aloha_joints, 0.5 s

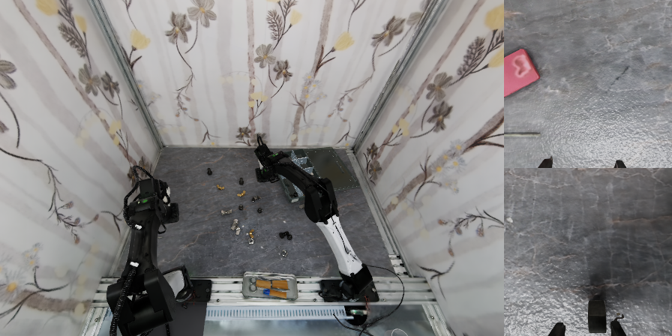R joints 32 147 133 -56 4 18, 495 -6 37, 32 12 -94, 23 -97 -4, 26. L joints 20 64 50 -55 5 8, 237 376 137, 37 5 -93, 17 -98 1, 40. Camera -130 69 884, 63 -1 -77, 0 -100 2
[0.356, 1.124, 0.880, -0.952, 0.093, 0.132, 0.41, 0.553, 2.567, 2.325, -0.978, 0.074, 0.320, 0.27]

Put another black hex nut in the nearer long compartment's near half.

[0.356, 1.124, 0.880, -0.952, 0.093, 0.132, 0.42, 0.542, 2.624, 2.372, -0.983, 0.066, 0.332, 0.28]
